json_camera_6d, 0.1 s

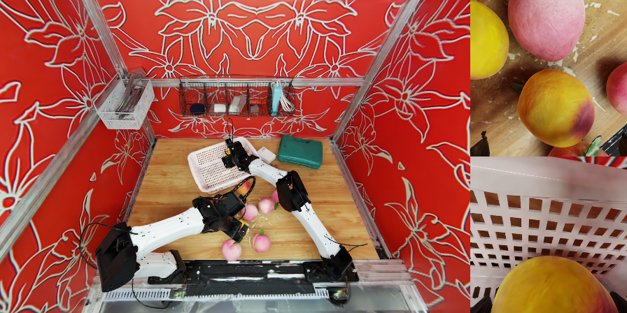R -19 -1 1085, -29 -16 94, 88 -43 20, 88. L -5 285 774, 31 45 84, 78 38 -49, 98. Camera 869, 0 -65 -76
{"right": {"position": [-0.019, -0.001, 1.085], "rotation": [-0.376, -0.887, -0.267, 0.880, -0.432, 0.196], "gripper": 0.088}, "left": {"position": [-0.005, 0.285, 0.774], "rotation": [0.543, -0.807, 0.235, 0.781, 0.382, -0.494], "gripper": 0.098}}

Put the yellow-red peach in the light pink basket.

{"right": {"position": [-0.018, -0.005, 1.070], "rotation": [-0.372, -0.887, -0.275, 0.881, -0.430, 0.196], "gripper": 0.088}, "left": {"position": [0.007, 0.296, 0.796], "rotation": [0.534, -0.819, 0.208, 0.778, 0.380, -0.501], "gripper": 0.099}}
